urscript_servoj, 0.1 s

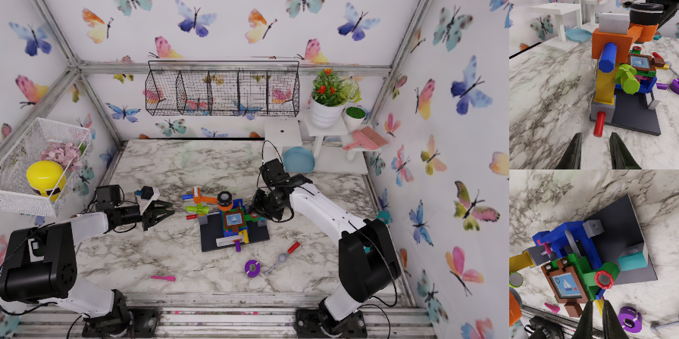R joints 29 92 70 -46 -15 47, 301 -91 142, 20 41 -89, -23 -86 -45, 9. L joints 11 89 39 -4 66 51, 315 210 131, 39 -86 -33, -91 -42 2, 29. Camera -125 -75 881, 63 -1 -77, 0 -100 1
servoj([0.4975, 1.6110, 1.2251, -0.7957, -0.2612, 0.8206]) # right
rq_move(232) # right
servoj([0.1848, 1.5592, 0.6746, -0.0715, 1.1565, 0.8922]) # left
rq_move(177) # left

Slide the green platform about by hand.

servoj([0.5293, 1.6742, 1.3458, -1.0264, -0.0980, 1.1310]) # right
rq_move(255) # right
servoj([0.1875, 1.5554, 0.6816, -0.0727, 1.1472, 0.8958]) # left
rq_move(178) # left
